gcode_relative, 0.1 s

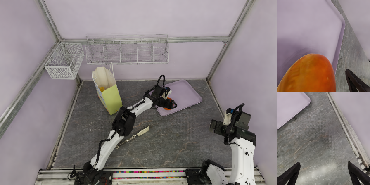R 212 -411 151, 52 -21 -83, -38 -93 0, 96. L 452 -186 43, 16 -77 -62, -57 -59 58, 83. Camera -121 57 881, 64 -1 -77, -2 -100 0

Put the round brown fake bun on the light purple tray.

T2 G91 G1 X0.3 Y4.4 Z4.3 A0.0 B0.0 C0.0 S83.6
